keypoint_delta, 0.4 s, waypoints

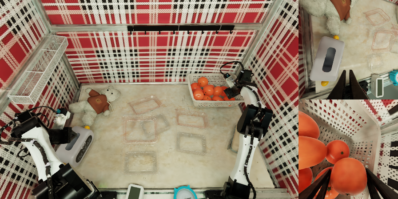R 553 798 732, 20 77 60, 84 -45 30, 79. L -349 680 346, 27 85 45, 96 -27 -6, 10. Camera 890, 0 77 64, 100 0 0

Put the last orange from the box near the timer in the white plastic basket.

R466405460484482529508496499 L500500500495501500504499500
